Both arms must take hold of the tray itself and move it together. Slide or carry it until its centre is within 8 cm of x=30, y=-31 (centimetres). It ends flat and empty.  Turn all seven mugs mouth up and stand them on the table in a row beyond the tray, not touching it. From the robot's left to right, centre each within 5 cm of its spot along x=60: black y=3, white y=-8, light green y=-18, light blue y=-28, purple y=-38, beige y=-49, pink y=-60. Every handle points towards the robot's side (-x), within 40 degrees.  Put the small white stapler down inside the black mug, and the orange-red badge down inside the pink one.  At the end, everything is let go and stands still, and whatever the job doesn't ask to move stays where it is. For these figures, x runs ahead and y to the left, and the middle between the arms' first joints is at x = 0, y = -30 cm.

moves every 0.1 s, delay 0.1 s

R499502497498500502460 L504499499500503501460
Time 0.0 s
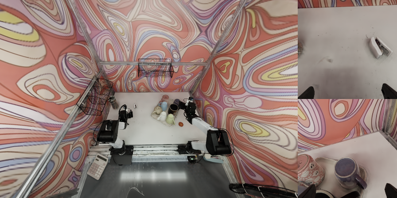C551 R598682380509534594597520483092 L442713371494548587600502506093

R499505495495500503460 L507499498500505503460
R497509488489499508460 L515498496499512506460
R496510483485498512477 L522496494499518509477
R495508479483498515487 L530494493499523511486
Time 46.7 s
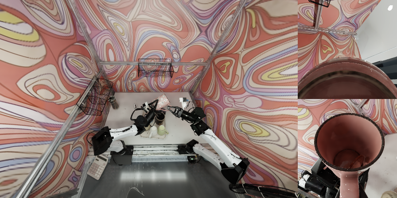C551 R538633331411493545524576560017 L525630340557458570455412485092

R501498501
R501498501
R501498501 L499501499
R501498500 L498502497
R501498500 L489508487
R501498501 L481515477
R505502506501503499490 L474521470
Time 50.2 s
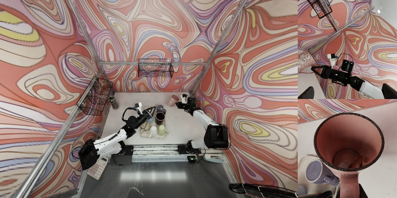C551 R579687379462560570591538516017 L514640336571477566520416449093

R517479542517504489490 L511549513494501525500
R518480542516504489490 L511550512494502526500
R520481544516504488490 L511551512494502526500
R523483551516506487490 L510550515495502528500
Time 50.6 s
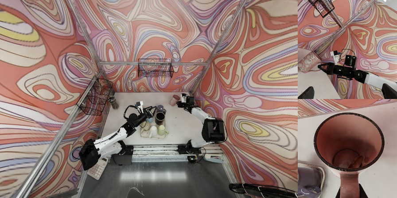C551 R585693387473565571596527511017 L515642339574484566532423445093

R519479544517505489490 L509549512494502524500
R519480544516505489490 L509550512494502525500
R521481546516505488490 L508551512494503526500
R524484552516506486490 L508551514494503528500
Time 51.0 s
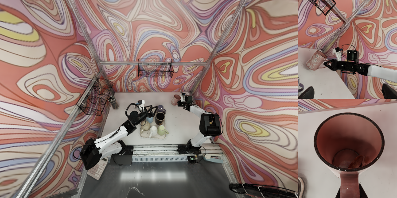C551 R591700394485568572599516506017 L516644341576491565542431441093

R519479544516505489490 L506548511493502524500
R517485539516505491490 L507551511493503526500
R515490537516504492490 L507555513494504529500
R512490534515503493490 L505553513494504527500
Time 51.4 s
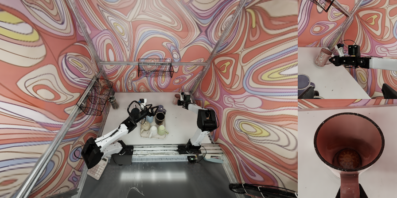C551 R596706402495568573600506502017 L517646344577499564551441438093

R508498527513502495490 L505555514494505529500
R506506517510502497490 L505556513495507532500
R504506513508501498490 L506557516495509534500
R503506508506501499490 L505560516495510536500
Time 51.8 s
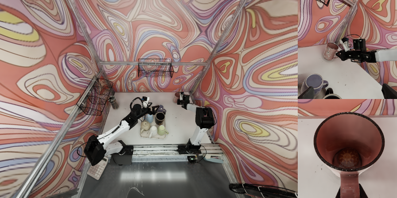C551 R598708408499562579600501501017 L518649350578510562559456433093

R502504504504500500490 L504564514494512536500
R501503502503500500490 L503566513494513536500
R501503502 L501567512493515535500
R501503502 L501567511493516534500
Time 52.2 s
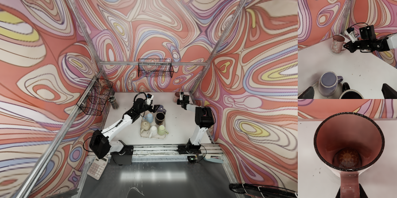C551 R598708409499560580600500501017 L521653357578526557562478425093

R501503501 L500566509492517532500
R501503501 L499565505491516530500
R501502501 L497561500489514526500
R501502500 L496558497488513522500
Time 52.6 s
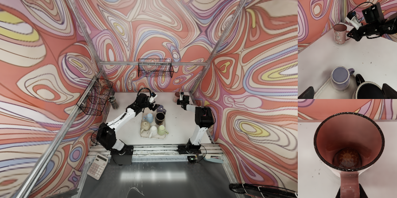C551 R599708409499558581600500501017 L522659363577540550556495418093

R500502499 L495555495487511519500
R500502499 L494553494487509516500
L494551493486508515500
L495549493486508514500
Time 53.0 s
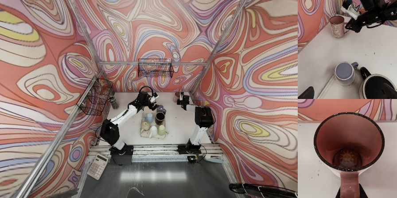C551 R599708410499558582600500501017 L523664366575549544547505412093

L495548495486507513500
L494547493486506513500
L493546490485504511500
L493542489485503510500
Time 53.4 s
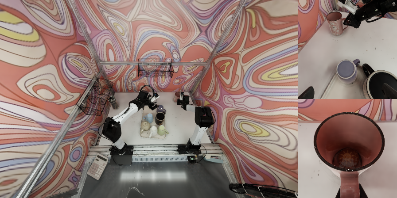C551 R599708410499558582600500501017 L524667368575553540542509410093

L493541488484502508500
L493540489484501508500
L493540489484501508500
L494537489485500507500
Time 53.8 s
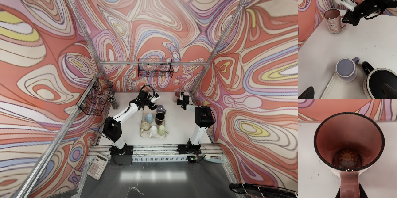C551 R599708410499558582600500501017 L523669368574555538540508409093

L494526489489500505500
L495515490492500504500
L496510492494500502500
L497507495496500502500
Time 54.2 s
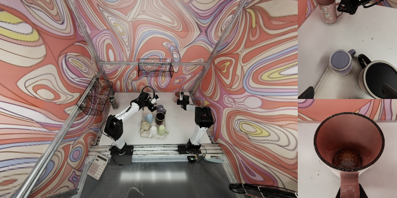C551 R599708410499558582600500501017 L522675366572562532540502408093

L498504497
L499503499
hold
hold
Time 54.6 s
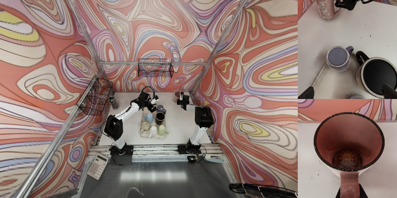C551 R599708410499558582600500501017 L522677365571564531539500408093

L502510508500507504500
L503520515501514508500
L505529522501521510500
L505533522502525510500
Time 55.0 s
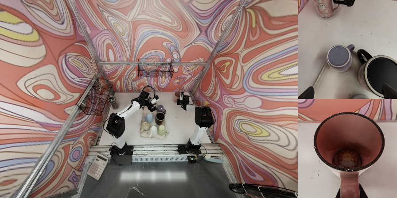C551 R599708410499558582600500501017 L522681369570567526534501406093

L505533517501527507500
L505529512501526505500
L504525507501523503500
L503514500501517501500
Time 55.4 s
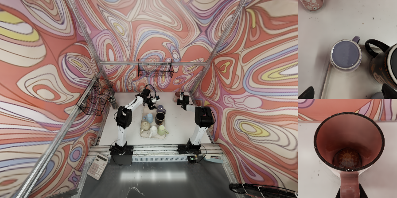C551 R599708410499558582600500501017 L524693378568572511513503401093

L503510498500514499500
L503508499500512499500
L504509503500511498500
L502512502499510499500
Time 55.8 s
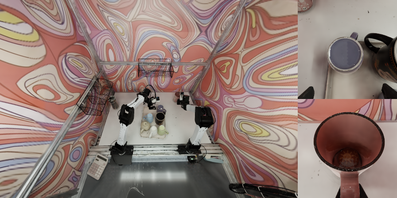C551 R599708410500558582600500501017 L524697380569573503500504400093

L501511499498509499500
L502508499498508499500
L502506498499507499500
L503505499499506498500
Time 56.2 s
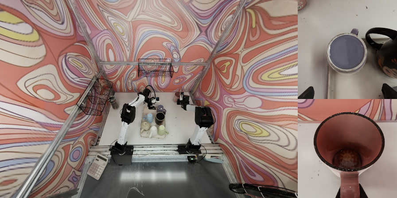C551 R599708410500558582600500500017 L525701381569573498493504400093

L502506498498506498500
L502504499498505498500
L501503497498504499500
L501501495498503499500
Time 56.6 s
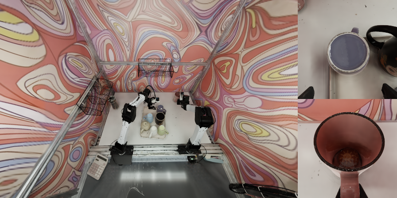C551 R599708410500558582600500500017 L525703382569572496490504401093

L501499495498502499500
L501499496
L501499496
L501499497
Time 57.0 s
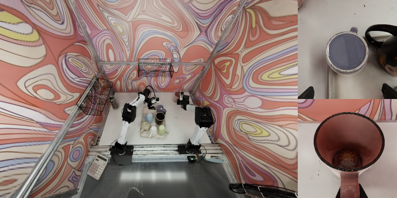C551 R599708410500558582600500500017 L525703382569572495489503401093

L501500498
hold
hold
hold
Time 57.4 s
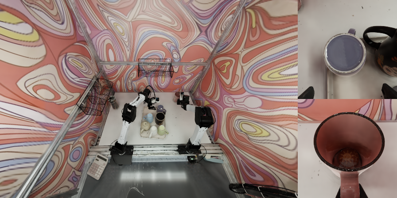C551 R599708410500558582600500500017 L525703381570571493488502401093

hold
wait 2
R500501499500500500531 L503502501
R500501499500500500531 L506504501
R500500500500500500524 L515512501
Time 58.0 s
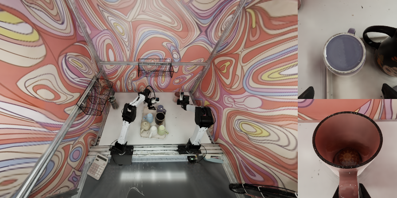C551 R599709410499558581600500500022 L525703381570571493488502401093

R500496502 L523520501
R500490499 L530527500
R500484495503500499500 L537531498
R500484494 L529524499
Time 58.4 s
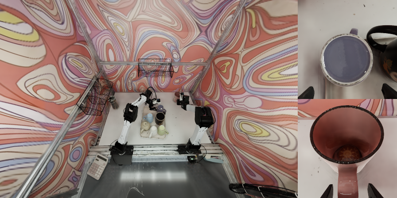C551 R599710409499560580600501500046 L530709381570571492487501401093

R500472485 L522522501
R500459478504500499500 L516519503502497501500
R500456478504500499500 L513516503502497502500
R500459482504499499500 L508513502501497502500
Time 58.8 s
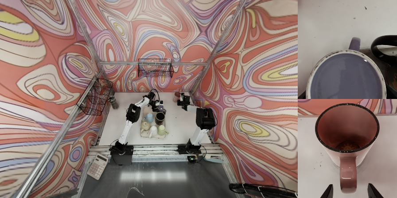C551 R599706404499561580600501500046 L538714381571570491486502401093

R500470483 L505511500501498503500
R500484485 L503508500501498503500
R500490489 L501507500501498503500
R500491494 L501508500501498503460
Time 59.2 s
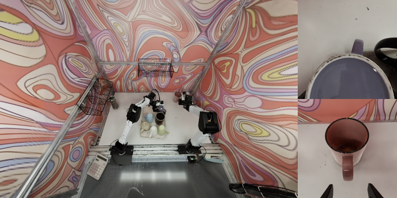C551 R599698401500559580600501500046 L539715381572569492487502401093

R500491496 L501508500501498503460
R500490496503500499500 L500508502502498503460
R501489497503500499500 L499507502502498503460
R500489498503500499500 L498507502502498503460
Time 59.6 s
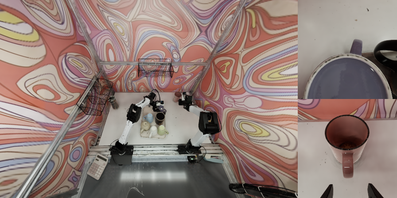C551 R599699399499560580600501500046 L540715380572569492487501401083

R497486497504499502500 L497502502501499503490
R494488494504498505500 L496496502501499503490
R487484485504497512500 L496481502503499502490
R481478479506496519500 L497466502504499501490
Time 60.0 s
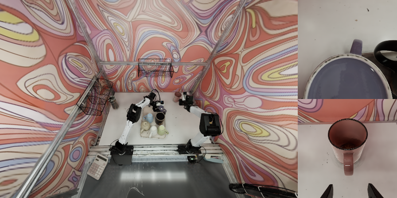C551 R598695397498558581600503500046 L540715380572569492487501401083

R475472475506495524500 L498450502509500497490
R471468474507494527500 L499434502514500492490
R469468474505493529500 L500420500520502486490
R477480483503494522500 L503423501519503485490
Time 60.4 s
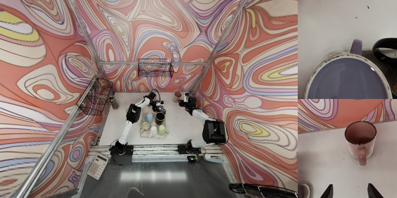C551 R592687388484552584597522505046 L538713380570571494488503401082

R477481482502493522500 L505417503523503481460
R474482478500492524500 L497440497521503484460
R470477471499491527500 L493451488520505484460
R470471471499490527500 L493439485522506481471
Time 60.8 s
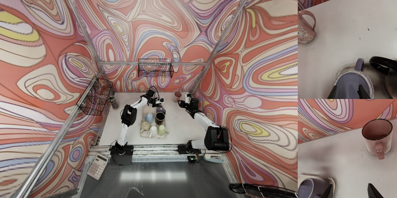C551 R586680381469544584590543510046 L538695378579561505488522403018

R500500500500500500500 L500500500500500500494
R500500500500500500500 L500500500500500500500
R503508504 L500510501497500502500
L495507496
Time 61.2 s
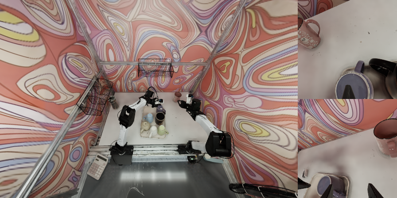C551 R583675378463539584585550514046 L538693377582557507488528405000

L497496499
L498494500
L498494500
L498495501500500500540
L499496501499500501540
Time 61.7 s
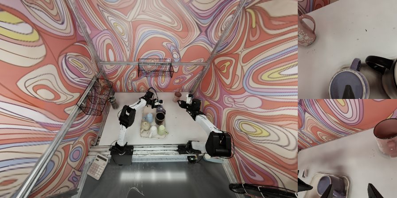C551 R583675378463539584585550514046 L537694376581558506488526404007

L500499502496500503540
L501500505494501505540
L502504508492501507540
L501512506490501508527
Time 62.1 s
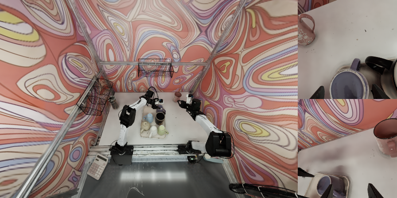C551 R583675378463539584585550514046 L538693377580560504488523403074

L499517502488501510510
L498517500487501510500
L497517500488501510500
L496518498489501509500
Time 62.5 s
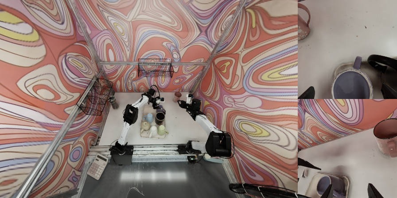C551 R583675378463539584585550514046 L539696380576565498486514402092

L496526496491501507500
L496532495493501505500
L497534496495501504500
L498533498497501502500
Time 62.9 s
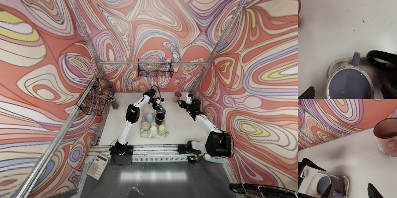C551 R583675378463540584585551514046 L539702380571570492485504401092

L499531500
L500527500
L501522501
L501519501
